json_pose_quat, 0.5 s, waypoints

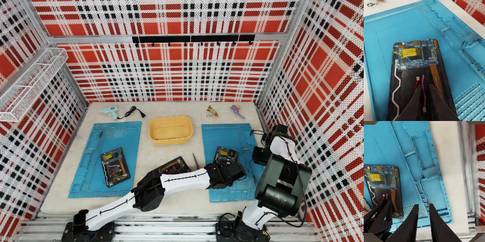R 280 -426 81, 19 3 -98, -29 -95 -8, 19. L 277 -285 19, 63 -31 -71, -45 -89 -1, 14. Camera -135 -86 873, 65 2 -76, 1 -100 -2
{"right": {"position": [0.280, -0.426, 0.081], "rotation": [0.029, -0.984, 0.150, -0.091], "gripper": 0.019}, "left": {"position": [0.277, -0.285, 0.019], "rotation": [0.083, 0.899, -0.216, 0.372], "gripper": 0.014}}

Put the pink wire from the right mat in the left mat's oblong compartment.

{"right": {"gripper": 0.021}, "left": {"position": [0.277, -0.284, 0.016], "rotation": [0.079, 0.900, -0.220, 0.369], "gripper": 0.000}}
